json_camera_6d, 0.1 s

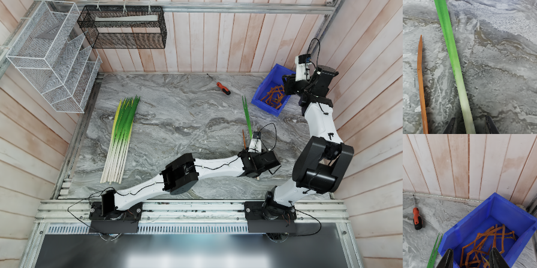R 356 -232 859, -16 -60 79, 99 -14 10, 32. L 242 71 967, 24 -35 90, 97 12 -21, 27. Camera 895, 1 -48 -88
{"right": {"position": [0.356, -0.232, 0.859], "rotation": [-0.050, -0.790, -0.611, 0.985, -0.140, 0.100], "gripper": 0.032}, "left": {"position": [0.242, 0.071, 0.967], "rotation": [0.029, -0.929, -0.368, 0.970, 0.115, -0.215], "gripper": 0.027}}

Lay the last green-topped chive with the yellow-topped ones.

{"right": {"position": [0.356, -0.232, 0.860], "rotation": [-0.050, -0.790, -0.611, 0.985, -0.140, 0.101], "gripper": 0.032}, "left": {"position": [0.241, 0.072, 0.974], "rotation": [0.036, -0.938, -0.346, 0.965, 0.122, -0.231], "gripper": 0.028}}
